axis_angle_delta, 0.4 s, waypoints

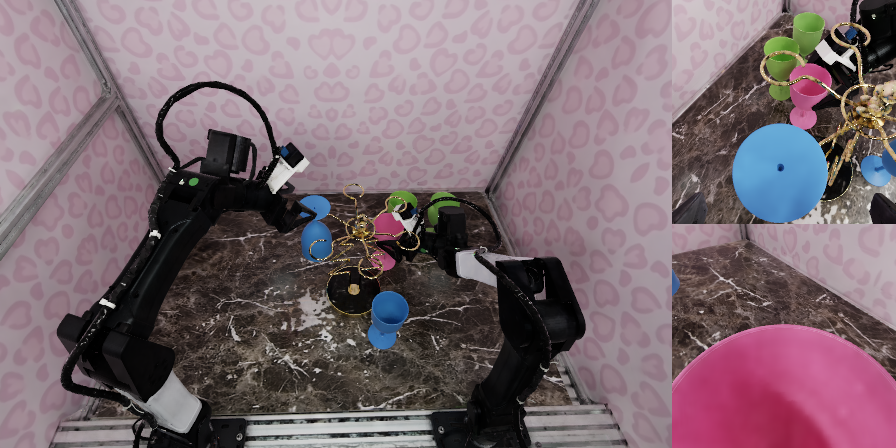R 448 -148 140, 54 76 -36, 82 -58 -1, 78. L 380 76 350, 40 -71 -59, -86 -51 3, 93. Camera -102 16 858, 64 -2 -77, -3 -100 0

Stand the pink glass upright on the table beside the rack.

right position: 0.4 0.6 -0.9; rotation: 0.58 0.43 -0.70 0.5; gripper: 6.5
left gripper: 9.4
